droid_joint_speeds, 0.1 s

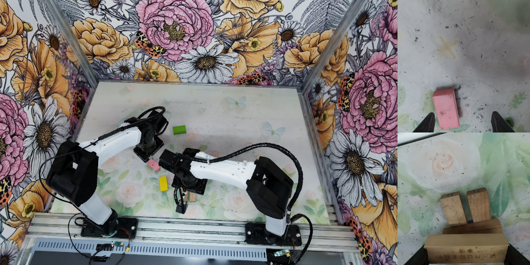R joints 64 109 80 -61 0 -103, 151 11 65, 0 0 -100, 22 98 0, 74. L joints -26 97 64 -51 -8 -78, 292 185 65, 15 8 -99, 79 -62 7, 58. Camera -106 -24 897, 52 1 -85, 4 -100 1

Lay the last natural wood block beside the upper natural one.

[0.09, 0.12, -0.11, 0.19, 0.01, -0.11, 0.32, 0.00, 0.02, -0.06, 0.05, 0.06, -0.13, 0.38]
